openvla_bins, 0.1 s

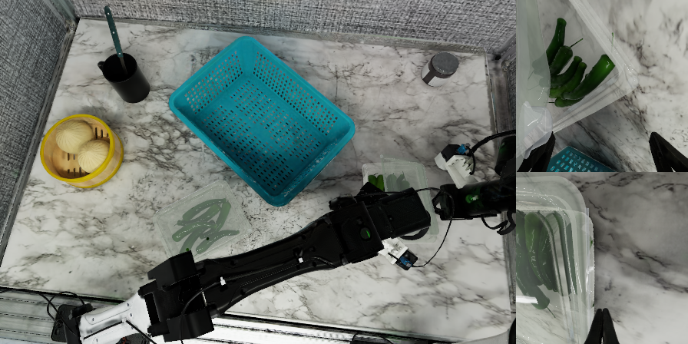R 378 75 714, -29 23 93, 95 2 30, 0. L 208 92 682, 31 0 95, -58 79 19, 92. Camera 756, 0 -29 -96

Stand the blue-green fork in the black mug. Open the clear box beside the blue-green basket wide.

128 128 128 128 128 128 0 129 127 125 128 129 128 254
